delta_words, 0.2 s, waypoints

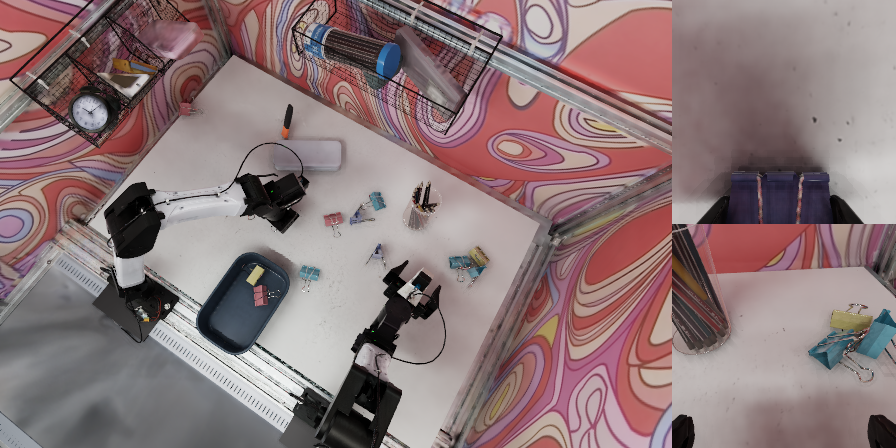R 214 965 164, 60 34 72, 77 -1 -64, 94. L -149 1018 348, 13 98 15, 73 1 -68, 49. Camera 1037, 0 95 30, 100 0 0

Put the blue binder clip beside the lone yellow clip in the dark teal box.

R right 0 L up 5 tipaway 0 close 43
